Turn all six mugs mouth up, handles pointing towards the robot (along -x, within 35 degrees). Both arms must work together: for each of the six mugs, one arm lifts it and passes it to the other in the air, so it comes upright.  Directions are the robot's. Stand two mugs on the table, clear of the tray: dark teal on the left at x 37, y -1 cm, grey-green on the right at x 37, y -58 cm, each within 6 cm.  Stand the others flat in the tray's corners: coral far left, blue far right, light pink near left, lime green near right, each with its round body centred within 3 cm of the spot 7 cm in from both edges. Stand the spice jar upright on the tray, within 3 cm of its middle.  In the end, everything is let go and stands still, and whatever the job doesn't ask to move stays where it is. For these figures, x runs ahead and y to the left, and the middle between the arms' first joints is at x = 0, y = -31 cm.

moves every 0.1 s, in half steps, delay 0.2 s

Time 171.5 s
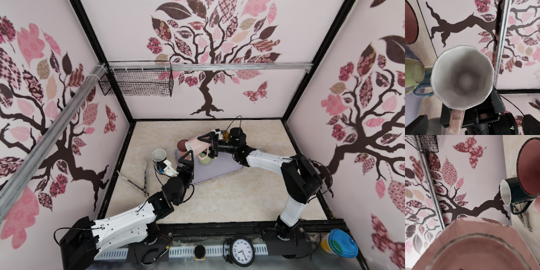C550 R494662372402511518508599485079 L486659351526502597505400500093

R502494498
hold
R500506500
R500506502
R500506502
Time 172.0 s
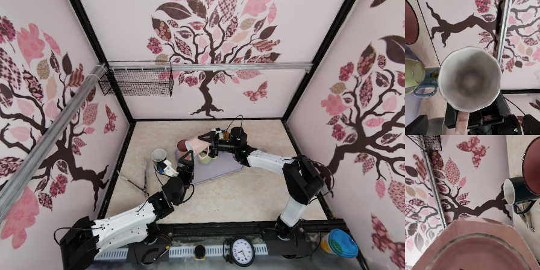C550 R494660371402510518507599487079 L486659351526502597505400501093

R500506502
R500506502
R500506502
R500506502
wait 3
L507496507503502496500
L514490515505506493500
L517496540505506495500
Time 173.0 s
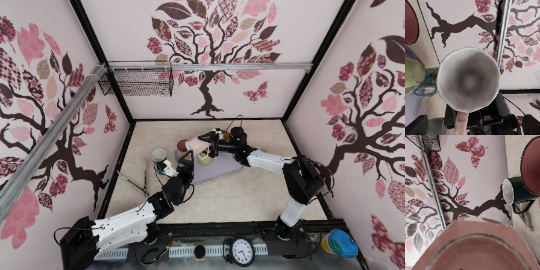C550 R494660371402510518508599486079 L486659351526502597505400501093

L518500560503504494500
L516494570503502496500
L522476569505504493500
R497498495 L522462559508504491500
R489498484502492502490 L517464552508502491500
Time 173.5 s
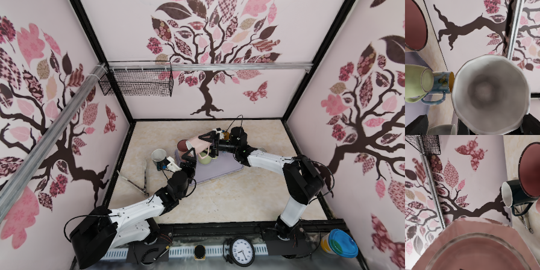C550 R496661373403511521508599486079 L488665359525506597508400504093

R483498472502488502490 L511470539507502493500
R481498468502484502490 L508478532505502495500
R492496486502492502490 L507482519
R508496510 L506482513
R513498521504508503490 L504484511
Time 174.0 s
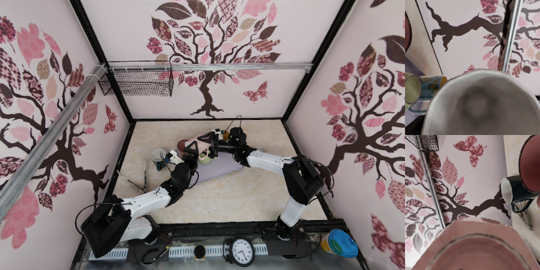C550 R493661370402511517509599485079 L490663367525503597506400502093

R509498520502508500490 L504484511
R509500520502508500490 L504486511
R509500518500508500490 L502486511
R507502516500508500490 L501488508
R504504511500506500490 L499490504
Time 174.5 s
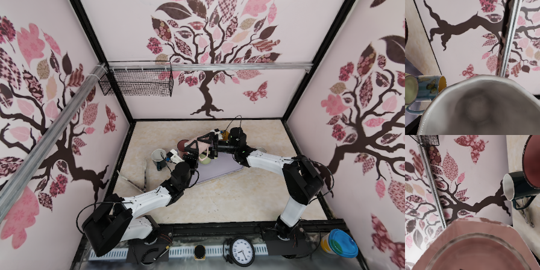C550 R493660369402510515508599487079 L491663368525503597505400501093

R501506506 L502494502
R499508504 L502496500
R500510502
R500510500
R498510500
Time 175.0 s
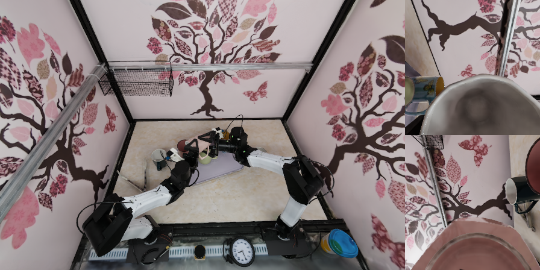C550 R494659371402509518507599488079 L491662368525502597505400501093

R498510498
R498508498
R498506498
hold
hold
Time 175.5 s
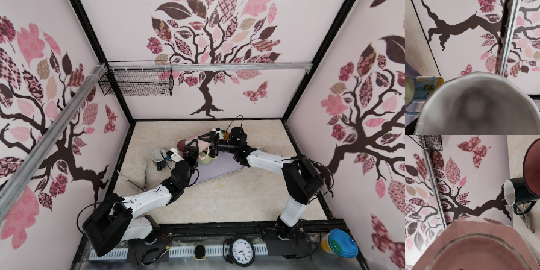C550 R494660371402509518507599488079 L491662368526502597505400501093

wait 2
L500498500500500500470
L500498500500500500470
L500500500500500500482
L500500500500500500482
L500500500500500500482
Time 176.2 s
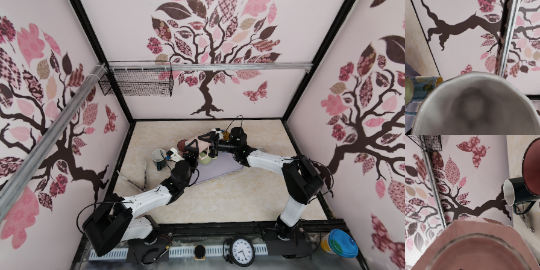C550 R494660371402509518507599487079 L491661369526502597505400501082

R500500500498500500515
R500500500498500500515
R502500500498500500513
L498490500
L498490500
L498490500
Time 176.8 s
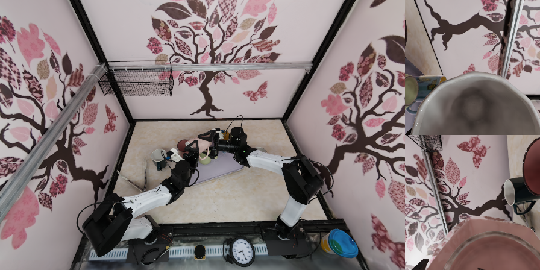C550 R494660371402509518507599487092 L491663368526504597506400503082

R515500497 L498490500
R528500493 L498490500
R556498484498498498500 L502502502497500508490
R578498473498494498500 L505514505491500517490
R602502496506504491500 L512522512484500532490
R618506521515514484500 L517526519476502544490
R617512564527526474500 L520524522469504557490
R607522592531530465500 L521522520466506565490
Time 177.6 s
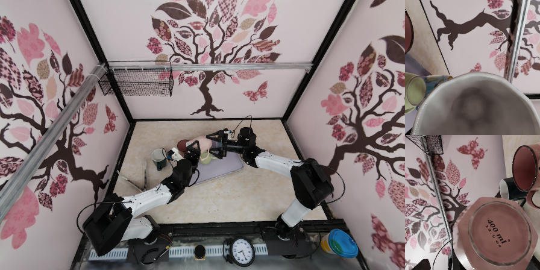C550 R507660372403510521508599487093 L492665369526511596515401507082

R601536606531530455500 L512518512465508569490
R605536616534532447500 L506516503463510571490
R610552613532530435500 L492518490461512572490
R609568605530526426500 L483518481458512574490
R589574583527514417500 L471518468458514576490
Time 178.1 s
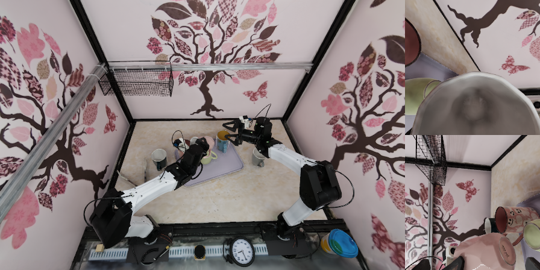C550 R529657392413519545525597507093 L496666374521538590550417523082

R572576564524504413500 L462518461456516575490
R536578537522490412500 L452518449454518577490
R511578516520478412500 L446518441454520577490
R477580492516466413500 L440520436454522575490
R450578475513456415500 L439524434452524575490
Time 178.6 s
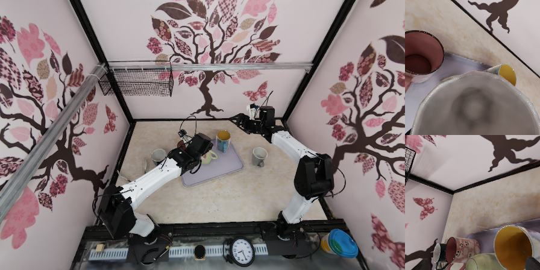C550 R542661409431541560565572524093 L494665370509563577580450532082

R423578454512446421500 L451542446460522564490
R415578442511440425500 L464558461468522555490
R413578431511438429500 L473588471476514540490
R410578425512436431500 L479608480483508529490
R407576418511438439500 L479618482488504522490
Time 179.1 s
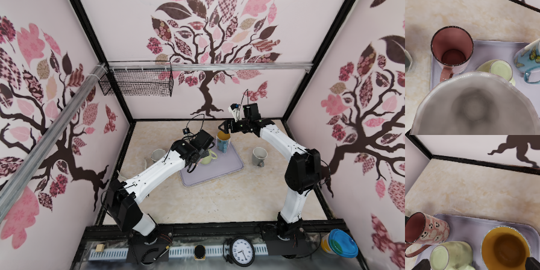C550 R528668405438561550577533554093 L488669364494578562595485527082

R407576416512438445500 L484610487493502517490
R424576427508450455500 L489588492498502510490
R439578442506460465500 L493572495501502508490
R472574462501476474500 L493558495501500508490
R494570475496486479500 L491552492498500510490
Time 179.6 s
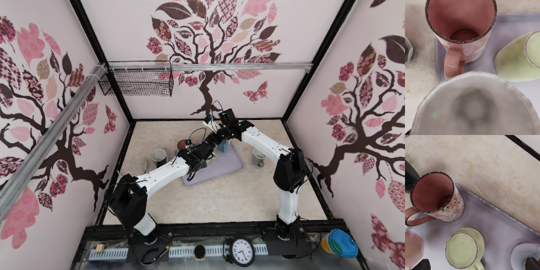C550 R506676391442574535556504583093 L485690361488583555597496525082

R507558485493494484500 L490540490498500510490
R512554488490496486500 L486534487496500511490
R512550490490498488500 L486522487496500511490
R510548488490498490500 L486518487496500511490
R510546488490498490500 L484516485496500511490
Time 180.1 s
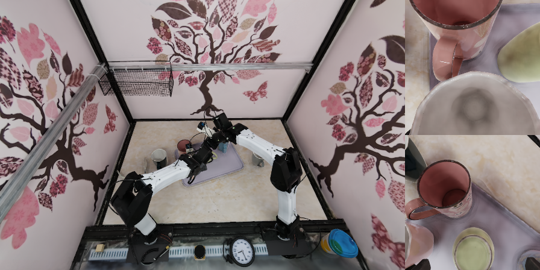C550 R502680388444576533549499587093 L485697362489582556597496525082

R510546488490498490500 L482516485496500511490
R508540489492498490500 L482516485496500513490
R508528489493498493500 L481514482496500513490
R506514491495498495500 L482512485496500511490
R505504495 L484508487496500511490
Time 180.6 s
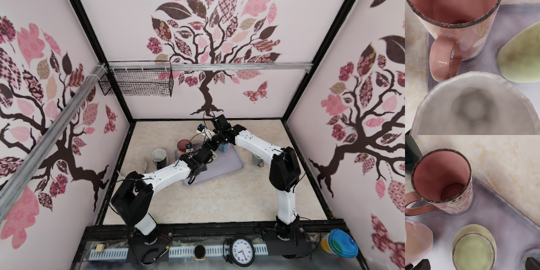C550 R503685387446579531549499587093 L485698362489582556597496525082

L485504493498498510490
L488500498501498506490
L494498501
R498496500
R498496502
